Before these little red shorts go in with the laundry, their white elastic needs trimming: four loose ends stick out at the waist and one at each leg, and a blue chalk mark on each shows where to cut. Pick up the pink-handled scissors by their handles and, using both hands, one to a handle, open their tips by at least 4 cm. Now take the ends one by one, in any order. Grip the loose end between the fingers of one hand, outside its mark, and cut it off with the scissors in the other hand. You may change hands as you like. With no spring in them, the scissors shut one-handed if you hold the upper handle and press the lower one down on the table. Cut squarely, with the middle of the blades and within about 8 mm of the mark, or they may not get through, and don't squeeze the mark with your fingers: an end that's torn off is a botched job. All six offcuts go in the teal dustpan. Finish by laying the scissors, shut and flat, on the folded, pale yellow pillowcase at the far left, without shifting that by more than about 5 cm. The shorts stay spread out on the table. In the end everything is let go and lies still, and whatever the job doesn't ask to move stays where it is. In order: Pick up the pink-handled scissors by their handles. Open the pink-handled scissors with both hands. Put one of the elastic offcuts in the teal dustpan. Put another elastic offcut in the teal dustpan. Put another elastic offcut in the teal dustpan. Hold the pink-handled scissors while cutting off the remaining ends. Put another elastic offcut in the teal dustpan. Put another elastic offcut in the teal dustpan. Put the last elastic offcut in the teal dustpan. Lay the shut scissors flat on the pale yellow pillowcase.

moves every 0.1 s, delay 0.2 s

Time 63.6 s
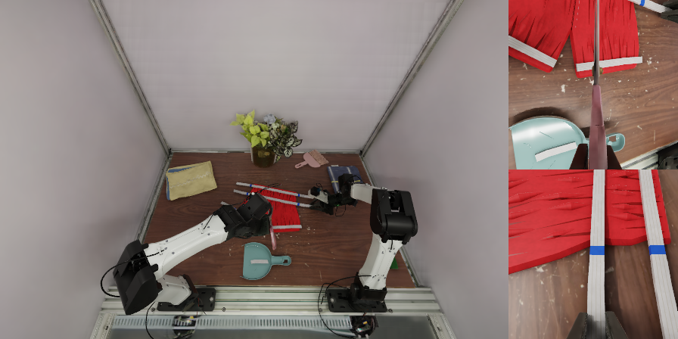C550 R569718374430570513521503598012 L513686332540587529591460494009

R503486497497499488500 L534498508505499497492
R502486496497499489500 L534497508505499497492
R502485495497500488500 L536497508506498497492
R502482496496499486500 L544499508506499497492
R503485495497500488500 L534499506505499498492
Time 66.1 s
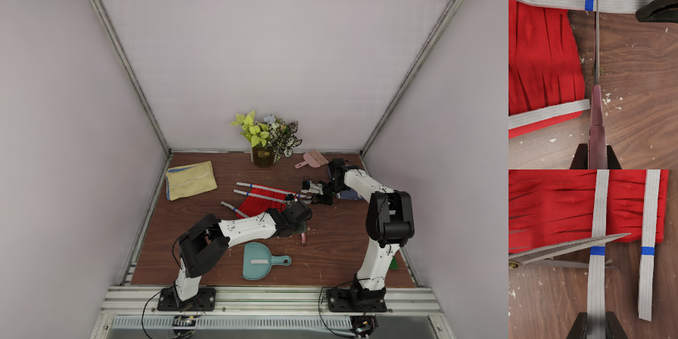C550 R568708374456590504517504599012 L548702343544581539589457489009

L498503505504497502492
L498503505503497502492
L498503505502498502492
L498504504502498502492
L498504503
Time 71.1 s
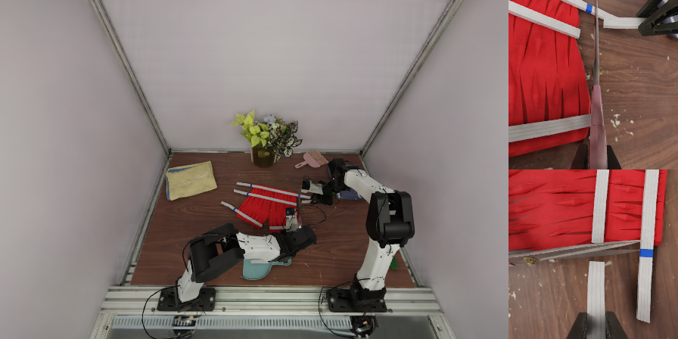C550 R568708374455589505517503599012 L549710342537564567591459488009

L488459502491505500492
L485455501489507500492
L486465497490507501492
R495493496 L479467497490507502492
R491486492500499501500 L473470494489507503492
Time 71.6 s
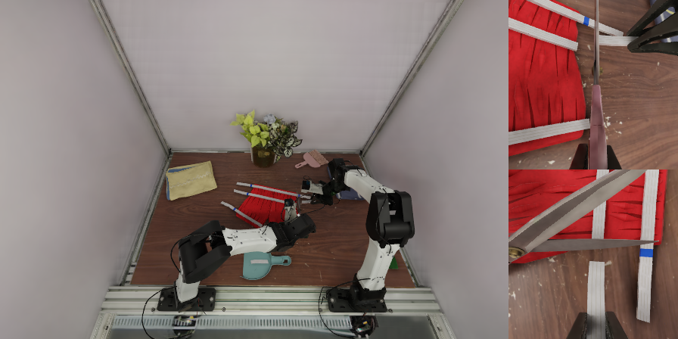C550 R568708374455589505517503599012 L546697345540570560590457490009

R490485491 L475476493490507504492
R482486482501499502500 L471475494491505502492
R475491473501499502500 L468476493492505501492
R468494467500498503500 L461477493492505502492
R475494482502499503500 L468483493493504502492
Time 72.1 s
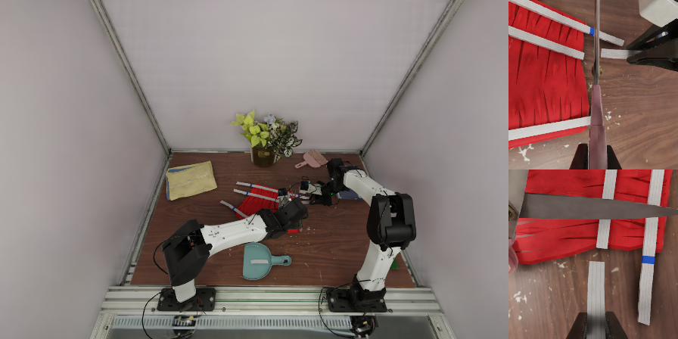C550 R564706368455589503514504599012 L539688346540575552590457492009

R475493486503500504500 L465488491493504503492
R472494484503500504500 L463492489492504503492
R467495476503500505500 L457489490492504502492
R472493484503499505500 L465490490494504501492
R473492486503500505500 L464490489494504502492
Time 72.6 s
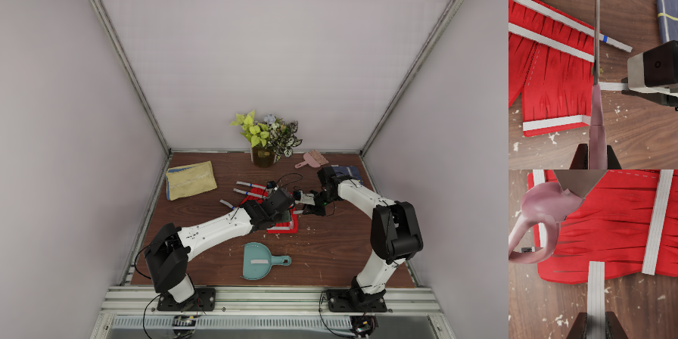C550 R553706357454589500510505599012 L526681347540578548590457495009

R471493485503501505500 L464492488492505502492
R467494477503500505500 L457492488491504502492
R472493483503500505500 L466493488493504501492
R473493486503501505500 L467492486493505501492
R472494485503501505500 L467492485492506501492
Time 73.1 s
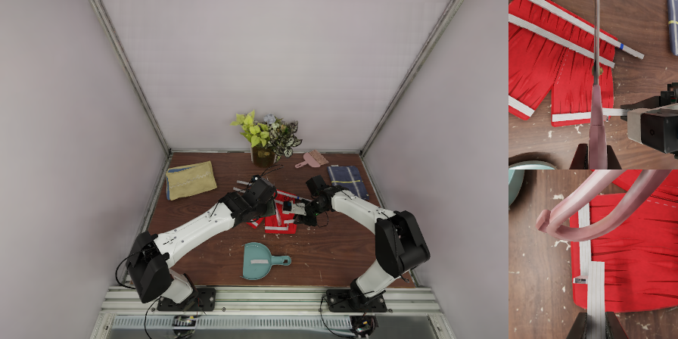C550 R542706345452588499506505600012 L512675349538580546591458499009

R467495478503500505500 L460490487491505501492
R473494485503500504500 L469490488493504500492
R474493487503501504500 L471485486494505499492
R472494487503502504500 L472481487494506498492
R468496480503501504500 L465478489494505498492
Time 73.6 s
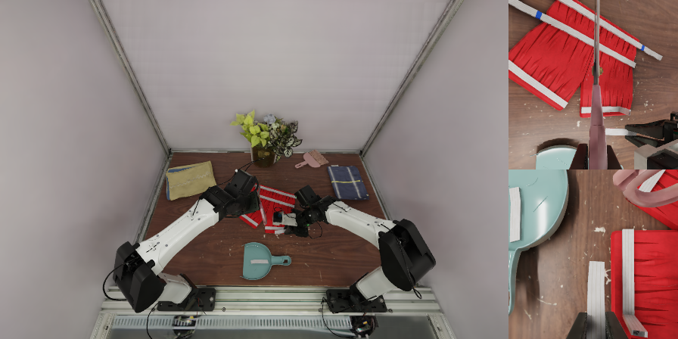C550 R533706337450586498503505600012 L500673349535584540592460502009

R474495485503501504500 L473481488495505498492
R474494487504502505500 L487488485496506497492
R472493487504502505500 L499494483496507497492
R466493481504501505500 L503496485497506497492
R472493487503501505500 L502495488498505497492
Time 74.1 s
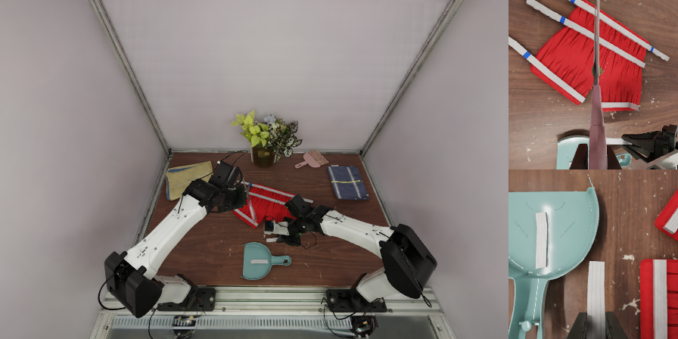C550 R524707327449586497501504600012 L490668349535586537592461504009

R473496488503502506500 L502494489499505497492
R472498488503503506500 L502494491499504497492
R472498487504502505500 L501496494499502498492
R474504490503501505500 L500498497
R481510498503503505500
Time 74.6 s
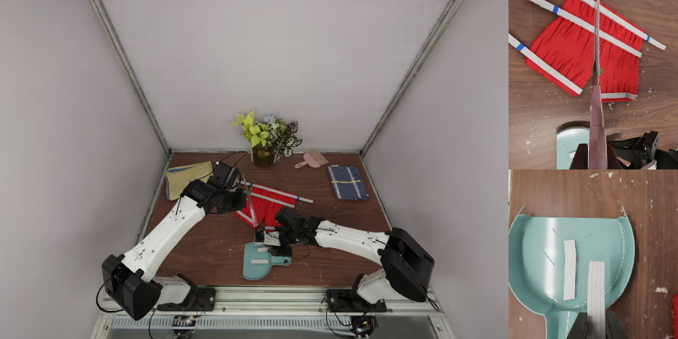C550 R514708316447585496497503600012 L491667346538586534591459501009

R486515502502503504500
R489517504502503503500 L500499502
R489513505502502503500 L500499502
R490510506503501504500
R491508506503501504500
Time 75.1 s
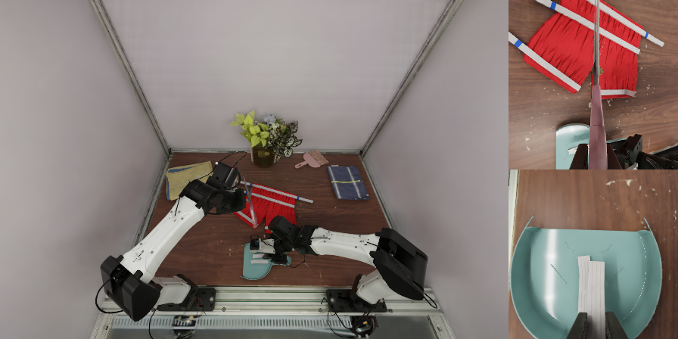C550 R511713314446584497499503600012 L491667346539586534591458501009

R492508505502501503500
R492509505502501503500
R492509505502501503500
R493508504502501502500
R493504504
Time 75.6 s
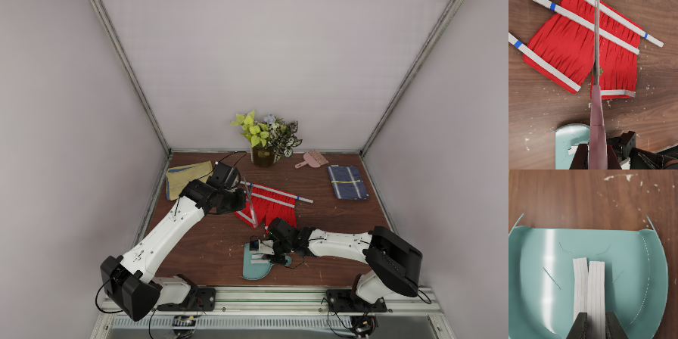C550 R510716315445584498500502600012 L491666346539586534591458501009

R493501504502500503500
R493500504502500503500
R494501504
R494501504
R495501503
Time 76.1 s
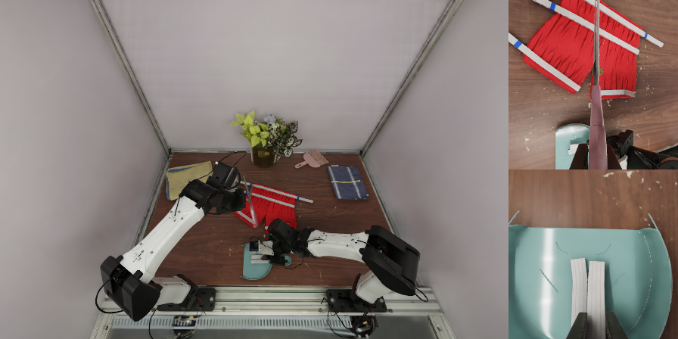C550 R510717315444583499500501600012 L491666346539586534591458501009

R497501502
hold
hold
hold
hold
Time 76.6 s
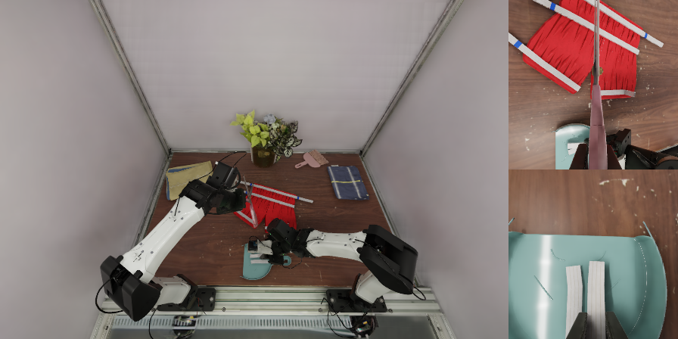C550 R508717316443582500500500600012 L491666346539586534591458501009

hold
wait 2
R501500499500500499513
R501500499500500499513
R501500499500500499508
hold
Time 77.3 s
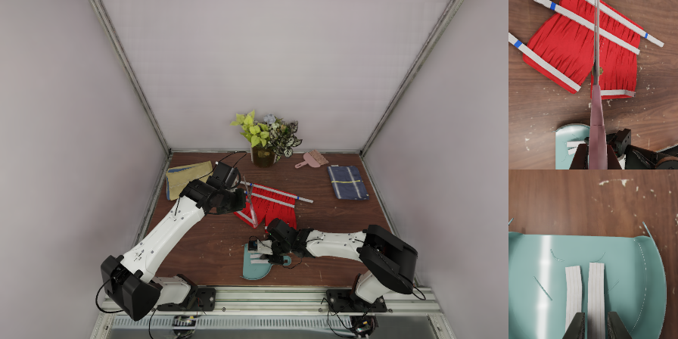C550 R508717316443582500500500600024 L491667346539586533591459501009

hold
hold
R500483500
R500467501
R503459512
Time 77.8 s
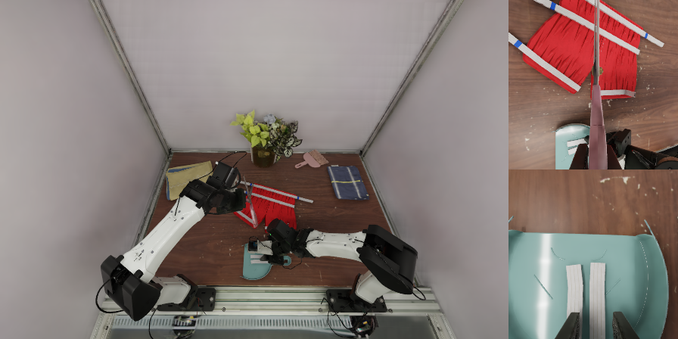C550 R509718315445583499500501600024 L491667346539586533591458501009

R504455522501500503500
R512471531501500502491
R519487535499499501491
R521495534499497501494
R518498535499495501493
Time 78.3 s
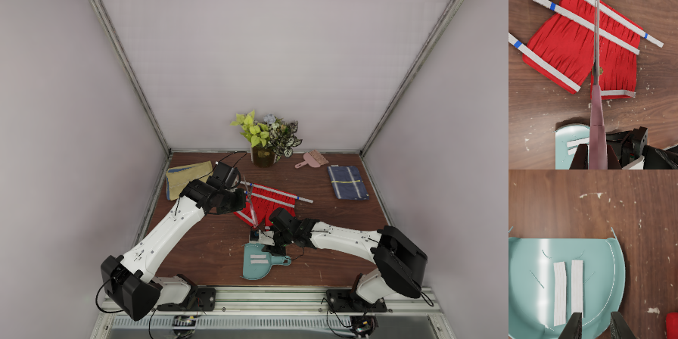C550 R512707324445583502504500600016 L491667346539586534591458501009

R515499535500494502494
R514498536500494502500
R519499533500494503500
R523500530500495503500
R518500518500495503500
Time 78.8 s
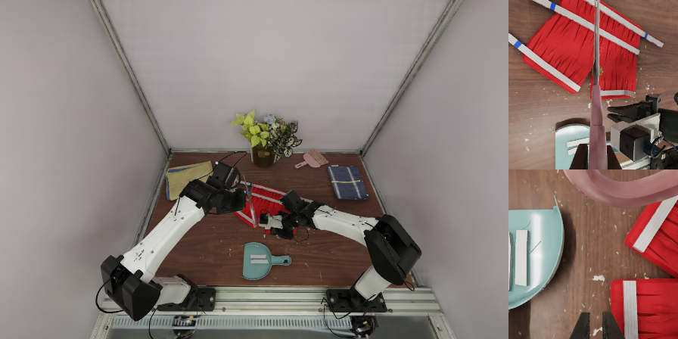C550 R521709340446584501504501600008 L491667346539586534591458501009

R521500507500494504500
R525500501500494505500
R530499497500495506500
R532498496499496507500
R525492495501496508500
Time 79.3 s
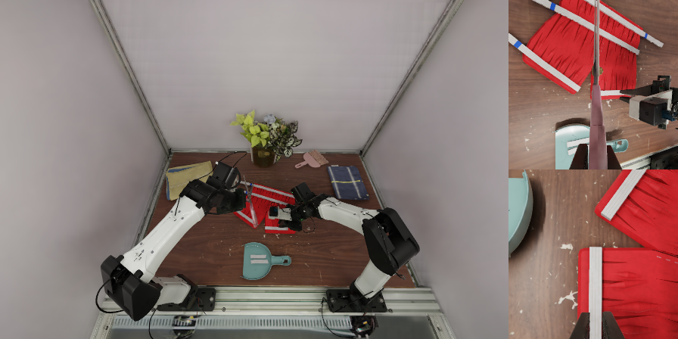C550 R532713347445584501504502600008 L491667346539586534591458501009

R512488496502495508500
R509488495502495507500
R508489495501496507500
R510490495501497506500
R510490495500497506500
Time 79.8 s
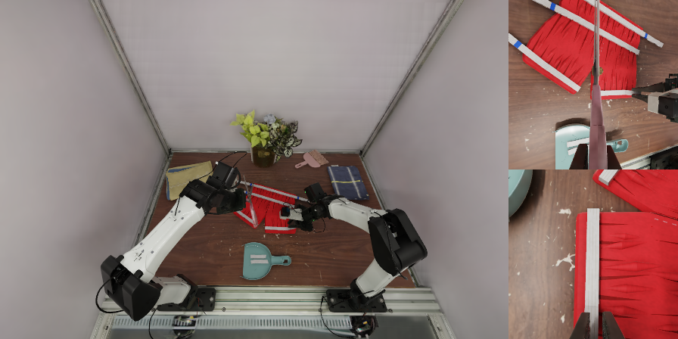C550 R540713347442581500502501600008 L491667346539586534591458501009

R508490495500497506500
R507491495500497506500
R507491495500498506500
R506491494500498505500
R504491494500498505500
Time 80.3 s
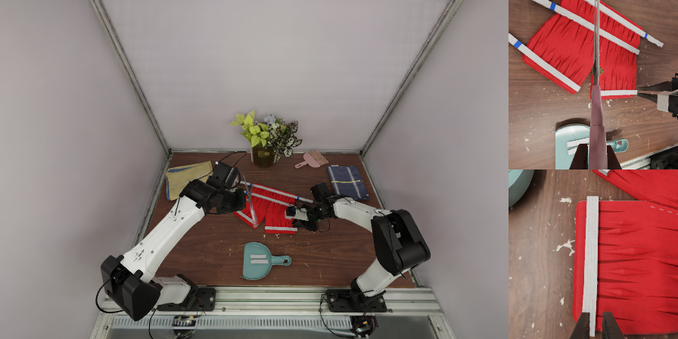C550 R545713347440580500502501600008 L491667346539586534591458501009

R501490495501498504500
R499491495501498504500
R499491495500498504500
R499491495500498504500
R499491496500499504500
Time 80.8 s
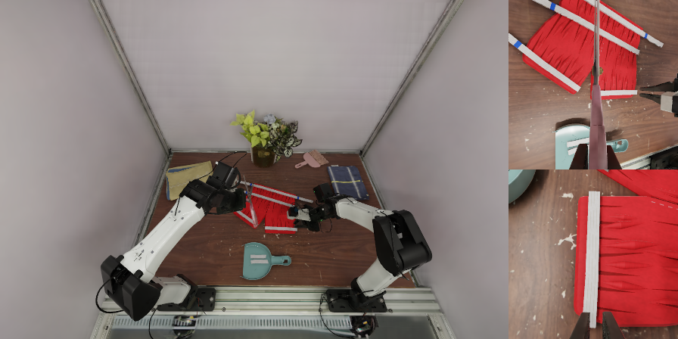C550 R546713347439579500501501600008 L491667346539586534591458501009

R499492497500499503500
R499495498
R500498498
hold
hold
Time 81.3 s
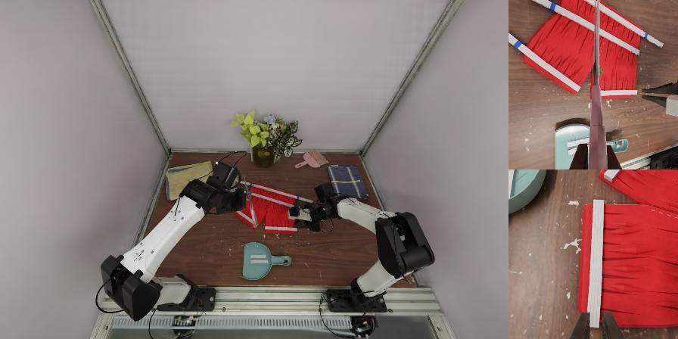C550 R546710345437577499500501600008 L491667346539586534591458501009

hold
hold
R508499513501503502505
R516498526501507504505
R520498533501508506500
R520499538501508506510
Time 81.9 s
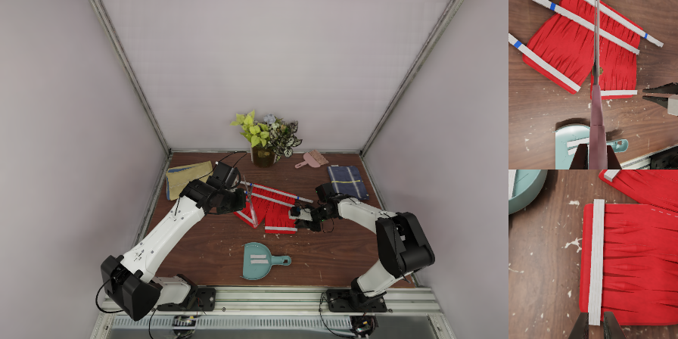C550 R548710347435576501503501600013 L491667346539586534591458501009

R519500538501507507510
R517500535501506507506
R518500536501507507510
R519500537501507507510
R518500536501507507505
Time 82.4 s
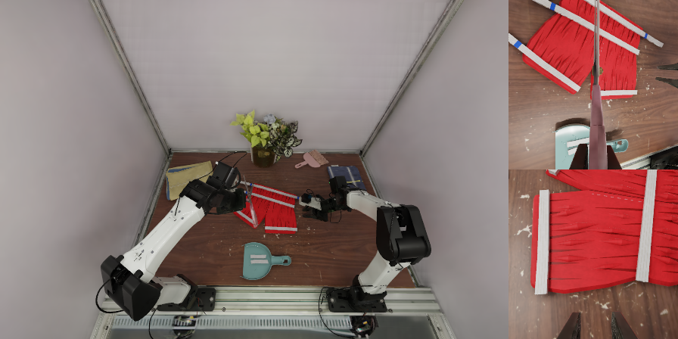C550 R558709362430571511516500599026 L491667346539586534591458501009

R518500536501507507510
R517500534501507506510
R515501532501506506505
R512502527501505505500
R507509519500504504500
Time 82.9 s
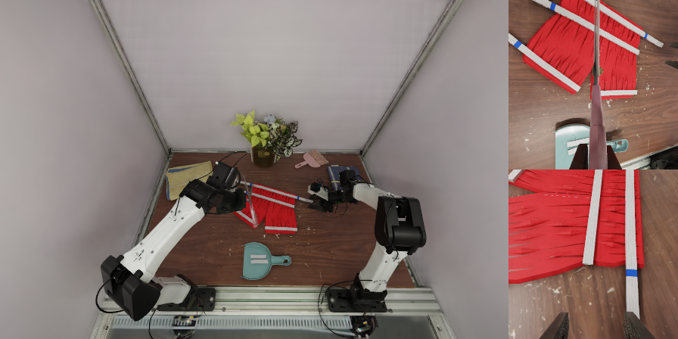C550 R566707375427565520526500597041 L491667346539586534591458501009

R503514514499503503500
R501517511499502502500
R501517510
R502516509
R502515509500502502500
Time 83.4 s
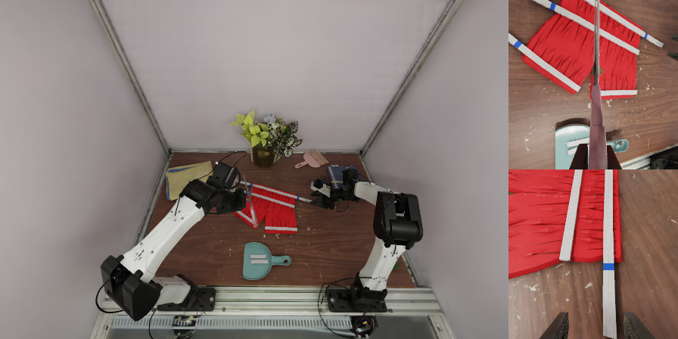C550 R568710379426563522528500596041 L491667346539586534591458501009

R502515508
R502516508
R501515505
R500513504
R500511503
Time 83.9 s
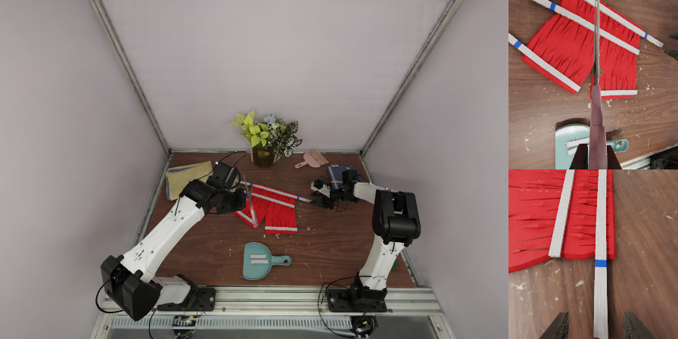C550 R569713380425562523529499596041 L491667346539586534591458501009

R499510502
R500510502
R500510502497501501500
R500509501497501501500
R500505502
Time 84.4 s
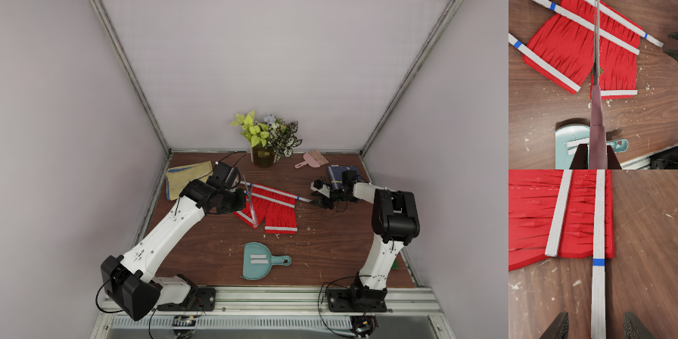C550 R569714381425562523529500596041 L491667346539586534591458501009

R500499503
R500498503
R500498502
R500498502
R500498501
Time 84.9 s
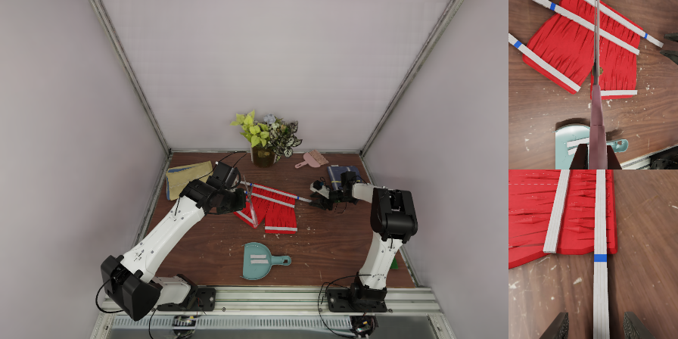C550 R569716381425562523530502595041 L491667346539586534591458501009

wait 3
R500503501
R500507501
R500507501
R499509501
R499509501
R499509500
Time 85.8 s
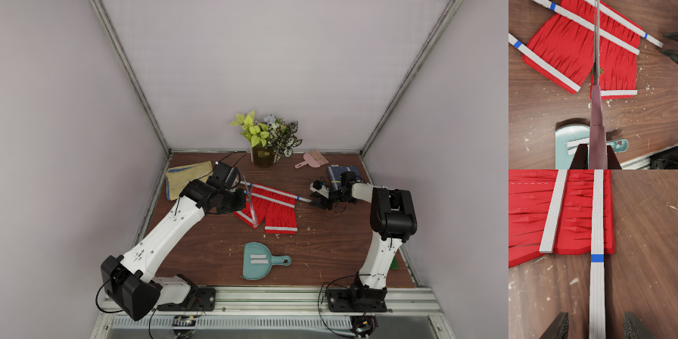C550 R569717382425562523530501595041 L491667346539586534591458501009

R499511500
R499511499
R499511499
R498509498
R498507497
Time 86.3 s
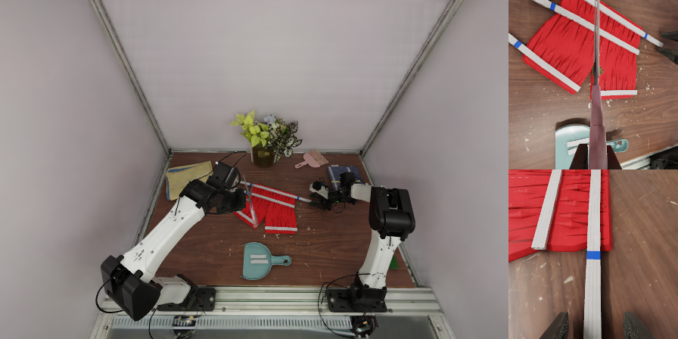C550 R569719383425562524530501595041 L491667346539586534591458501009

R498505497
R498505496
R498505496
R498505496
R498505496
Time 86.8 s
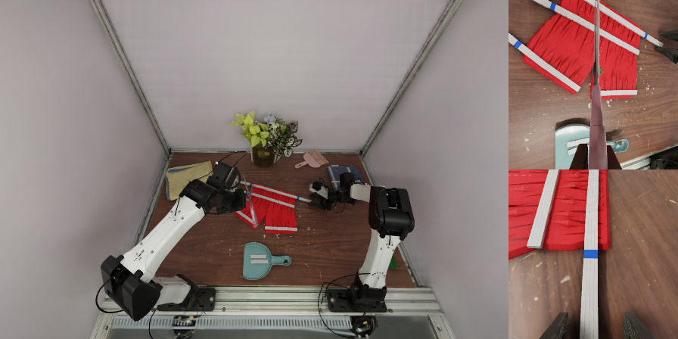C550 R569720383425562524531500595041 L491667346539586534591458501009

R499505496
R500504496
R500503497
R500501498
hold
hold
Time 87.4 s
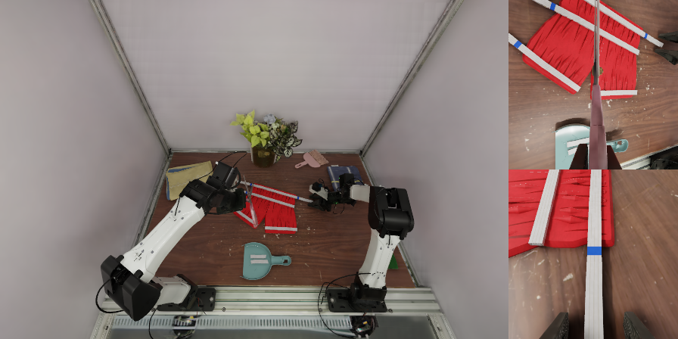C550 R569721382425562523531501595041 L491667346539586534591458501009

R500500500501500500469
R500500500501500500469
R500499500501500500483
hold
hold
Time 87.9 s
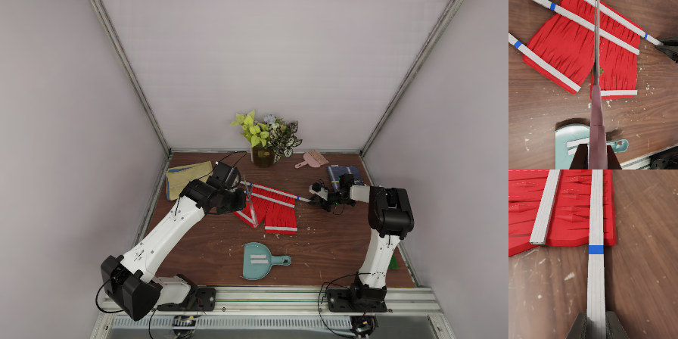C550 R569721382425562523531501595012 L491667346539586534591458501009

hold
R500497501500499498500 L514505503501499500492
R500496502500498497500 L528509506
R500495503499497496500 L540512509502498500492
R501495504500498496500 L533509508502498499492
R501494506499496494500 L532505511503495499492
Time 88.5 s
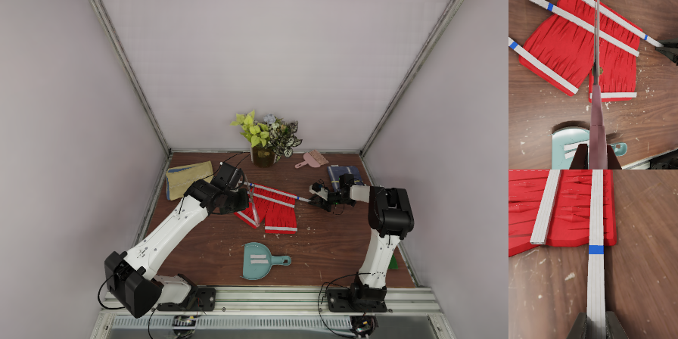C550 R569721382425562522530502595012 L497670346538586532591459501009

R501493508499494492500 L534502513505494498492
R501490511498492490500 L541505515505494499492
R501494508498493492500 L533505510504496499492
R501496504497493491500 L532505511503495499492
R501498502496493490500 L533504512504494499492
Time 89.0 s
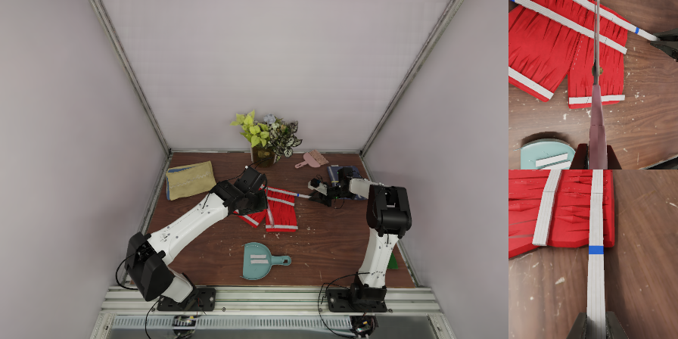C550 R569717386429568519524499597012 L512674349538586534591459502009

R501496504496492489500 L540505514505494499492
R501496503496493491500 L532506510504495500492
R501496502496493491500 L532507509503495500492
R501496502496493490500 L533506511504495500492
R500495504496492489500 L539506513504495500492
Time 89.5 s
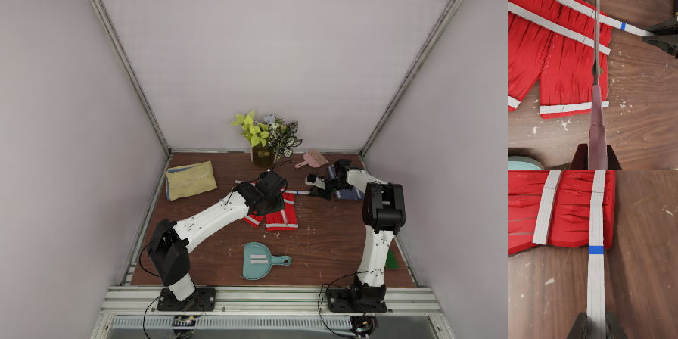C550 R569714389434574512517499599012 L525678351537586537591459505009

R500496502497493491500 L530506510504496500492
R501496502497493490500 L531509506503496500492
R501496502496493489500 L531511505503495500492
R499494504497491488500 L538512507504495500492
R498493504497491487500 L534521497503496501492
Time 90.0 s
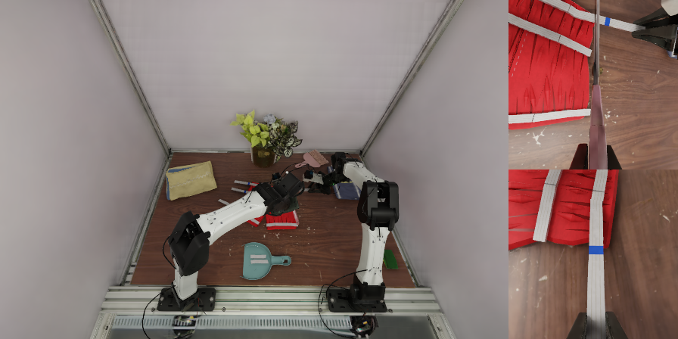C550 R568711393441581506509499600012 L538682355536584540591458508009

R498493502496490487500 L527528487503497501492
R500494501496491487500 L520529483502497501492
R502498497496493490500 L516532489503497501492
R504501491495496493500 L514538496502496502492
R505503490495498496500 L508536507502497502492
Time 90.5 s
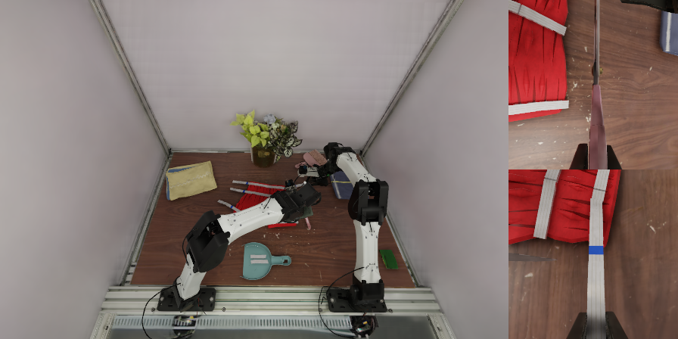C550 R566707399452588502499497600012 L551689350537583541590457507009

R504503492496498497500 L504530514502497502492
R503502494497498498500 L499520521502498502492
R503502495498498498500 L496515525501498503492
R502502496 L495511522501499503492
R501501498 L497507518501500503492
